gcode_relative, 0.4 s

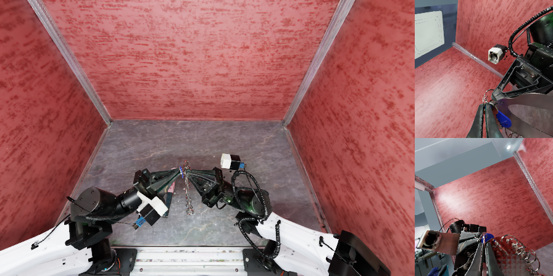R 166 -19 376, 23 83 51, 92 -1 -40, 2. L 162 21 387, 47 -85 25, -37 -44 -81, 2. Camera -53 -61 798, 64 -1 -77, 0 -100 1

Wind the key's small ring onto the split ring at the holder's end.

T1 G91 G1 X-0.3 Y-0.3 Z0.0 A0.0 B0.0 C0.0 S0.0
T2 G91 G1 X0.6 Y-0.8 Z-1.6 A-0.1 B-0.2 C0.0 S0.0
